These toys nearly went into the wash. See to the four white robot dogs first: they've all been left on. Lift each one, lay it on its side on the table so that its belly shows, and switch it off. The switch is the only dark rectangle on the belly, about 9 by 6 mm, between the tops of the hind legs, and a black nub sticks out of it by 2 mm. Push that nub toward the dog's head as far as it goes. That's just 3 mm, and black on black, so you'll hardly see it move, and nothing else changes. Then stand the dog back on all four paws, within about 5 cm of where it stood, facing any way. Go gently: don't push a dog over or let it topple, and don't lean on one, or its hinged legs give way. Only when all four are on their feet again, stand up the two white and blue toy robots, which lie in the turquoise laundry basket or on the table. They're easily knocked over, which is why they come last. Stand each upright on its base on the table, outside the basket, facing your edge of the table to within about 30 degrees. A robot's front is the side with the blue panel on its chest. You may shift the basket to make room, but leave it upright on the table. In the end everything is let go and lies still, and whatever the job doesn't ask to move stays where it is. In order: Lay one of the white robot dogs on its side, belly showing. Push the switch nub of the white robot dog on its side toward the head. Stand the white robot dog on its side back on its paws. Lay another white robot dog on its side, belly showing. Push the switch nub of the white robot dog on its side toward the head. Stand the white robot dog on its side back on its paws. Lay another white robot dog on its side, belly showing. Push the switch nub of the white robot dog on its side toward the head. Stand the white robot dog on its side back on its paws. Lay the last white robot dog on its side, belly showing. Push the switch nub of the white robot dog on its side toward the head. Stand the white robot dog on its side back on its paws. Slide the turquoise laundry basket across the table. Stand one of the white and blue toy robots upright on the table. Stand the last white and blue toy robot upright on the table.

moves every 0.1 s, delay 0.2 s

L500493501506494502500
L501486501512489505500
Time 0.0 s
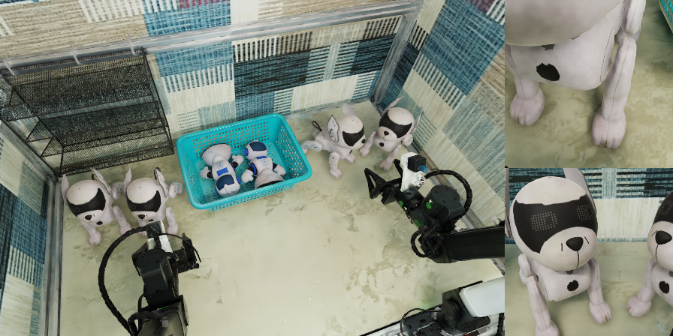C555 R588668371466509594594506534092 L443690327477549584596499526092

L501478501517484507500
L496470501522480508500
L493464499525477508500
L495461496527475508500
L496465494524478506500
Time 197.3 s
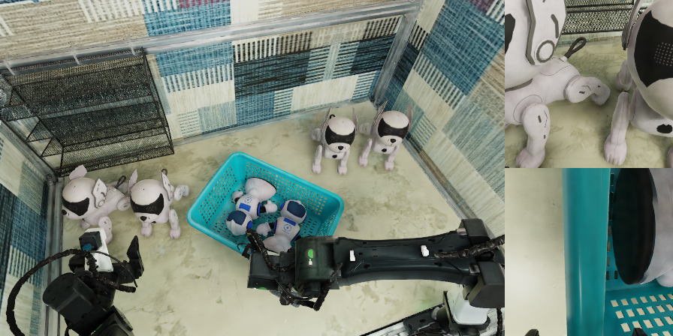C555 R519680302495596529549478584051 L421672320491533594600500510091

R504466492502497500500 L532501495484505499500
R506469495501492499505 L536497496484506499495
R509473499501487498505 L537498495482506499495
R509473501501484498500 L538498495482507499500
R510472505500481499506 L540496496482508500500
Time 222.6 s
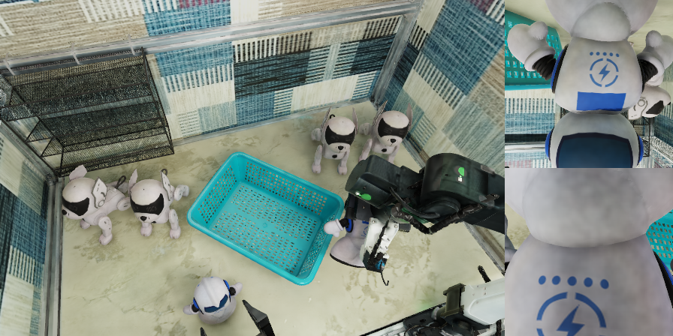C555 R559645325494589545403485517074 L483667279454539580414504448091

R519514518539499495490
R515516519539499495490
R512516519540500496490
R508515518540499497490
R505514516540499497490
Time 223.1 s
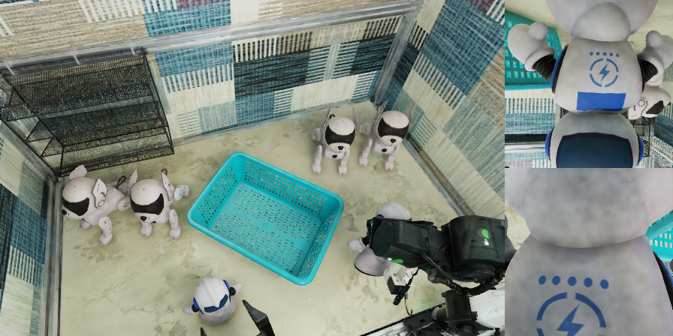C555 R572656321495571570400491503074 L483667279454539580414504448091

R502512514535499498490
R500507512530500498490
R499502511525501499490
R498496510521502500490
R498496510518503500490
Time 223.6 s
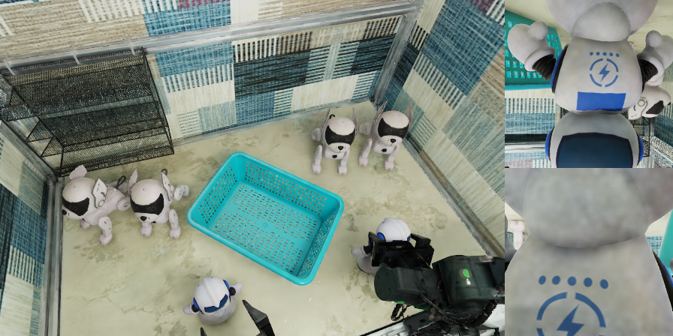C555 R577669322492550586400498493074 L483667279454539580414504448091

R499497510516503500490
R500499509514503499490
R500500509514503498490
R500499509513503498490
R500498509513503497490
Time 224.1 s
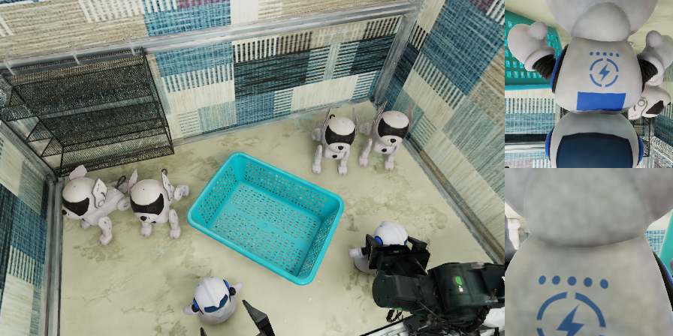C555 R576673322491546588400496492074 L483667279454539580414504448091

R501498509513503497490
R501499509513504496490
R502498509513504496490
R502497508512504497490
R503497508511503497490
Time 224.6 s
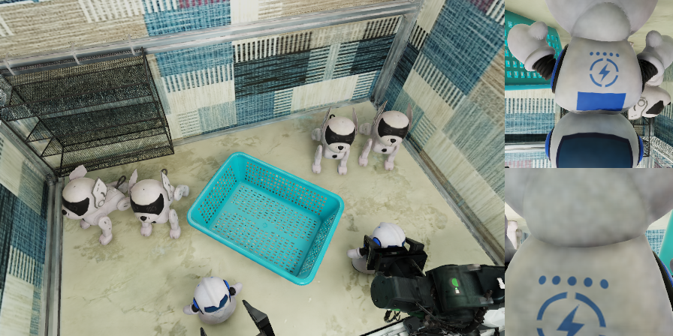C555 R576674322490544589400496491074 L483667279454539580414504448091

R504498507510503497490
R504498507510503497490
R504498507510503497490
R503498506509503497490
R502497504507502498490
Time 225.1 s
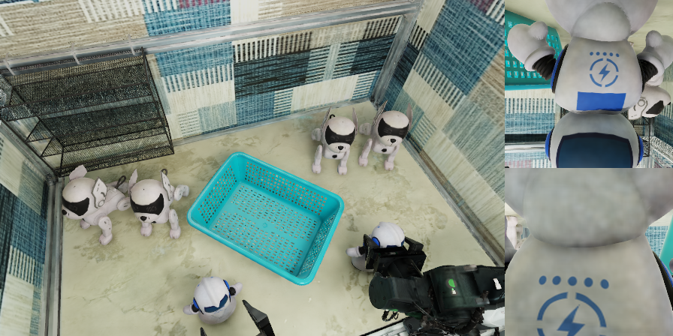C555 R576674323491541591400497492074 L483667279454539580414504448091

R502496503505502499490
R502497502503501500490
R503498501
R502498501
R502498500
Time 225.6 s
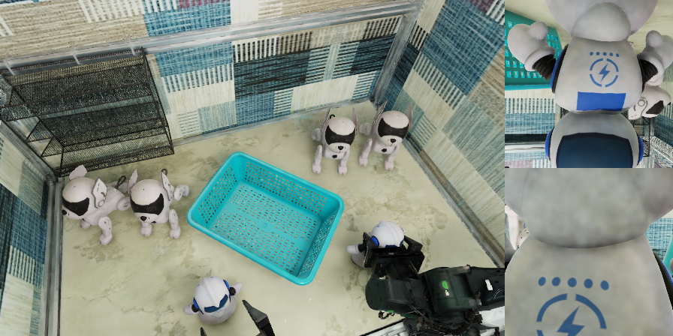C555 R576674324493536593400499493074 L483667279454539580414504448091

R501498500
R501498500
R502498500
R501498500
hold
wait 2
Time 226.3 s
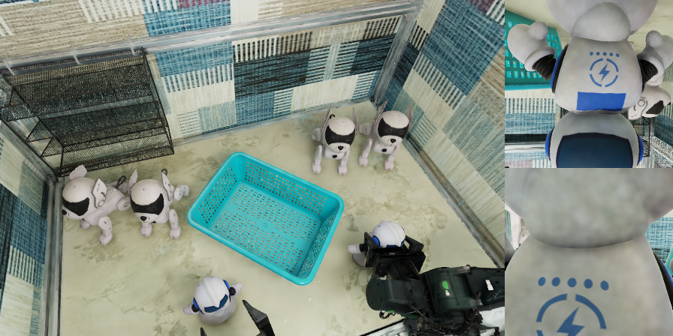C555 R576674324494535593400500493074 L483667279454539580414504448091

hold
hold
R499499500500500501514
R499499500500500501508
R499499500500500501518
R498500499499500501508
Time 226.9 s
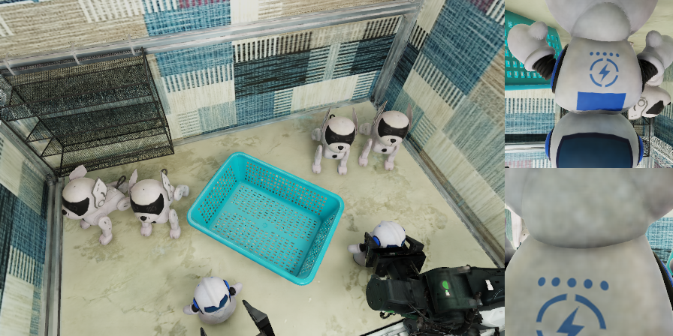C555 R577674324494535594400501494079 L483667279454539580414504448091

R500499494498500501506
R501497490
R504496486498501500500
R509496485499503499500
R511494484499504498500
